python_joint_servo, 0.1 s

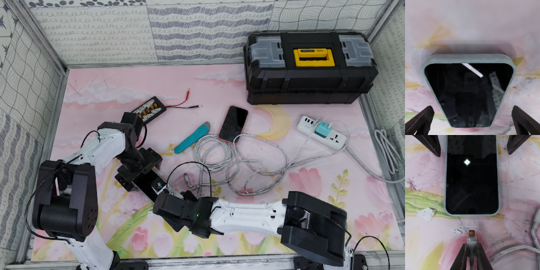R joints 71 116 72 -16 15 22, 189 132 34, 38 38 -85, 71 -71 0, 9. L joints -11 106 66 -57 11 -54, 281 221 29, -16 -18 -97, 71 -70 2, 88. Camera -18 42 921, 44 0 -90, -3 -100 -1
right.servo_j([1.234, 2.025, 1.265, -0.287, 0.259, 0.377])
right.gripper.move(0.009)
left.servo_j([-0.184, 1.850, 1.147, -0.986, 0.185, -0.945])
left.gripper.move(0.088)

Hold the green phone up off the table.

right.gripper.move(0.000)
left.servo_j([-0.180, 1.857, 1.151, -1.005, 0.198, -0.938])
